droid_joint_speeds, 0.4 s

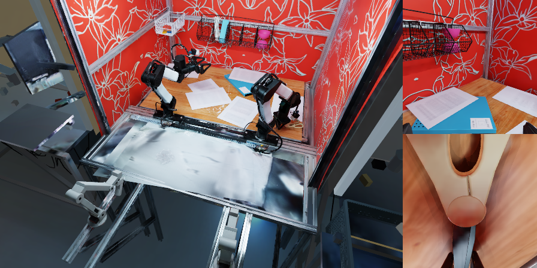R joints -37 68 30 -51 0 18, 122 -394 18, 0 0 -100, -82 -57 0, 13. L joints -9 61 22 48 37 -7, 301 146 281, 67 -73 14, -74 -67 2, 95. Camera -1101 -305 1031, 68 24 -69, 33 -95 0

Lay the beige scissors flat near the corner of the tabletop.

[0.00, 0.00, 0.00, -0.01, 0.00, 0.00, 1.00, 0.00, 0.00, 0.00, 0.00, 0.00, 0.00, 0.00]
